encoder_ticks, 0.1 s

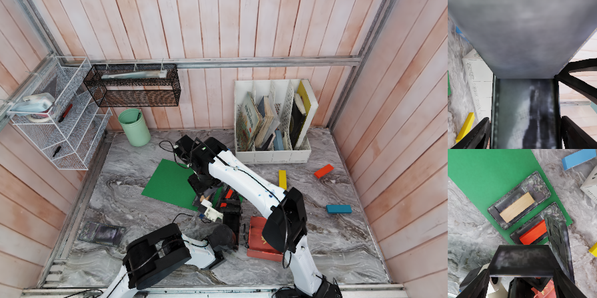R joints 44 121 124 -82 12 11, 345 -28 188, 27 -2 -96, 49 -86 16, 65. L joints -66 133 64 83 -55 -84, 330 -107 152, 97 -18 14, -12 12 99, 75. Camera -77 -55 889, 63 -4 -78, -9 -100 -2
2544,3423,3455,1118,2184,2175,65,1292,3561,2781,2987,1419,1087,75

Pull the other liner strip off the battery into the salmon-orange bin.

2543,3421,3451,1118,2183,2176,64,1292,3563,2784,2994,1420,1089,58
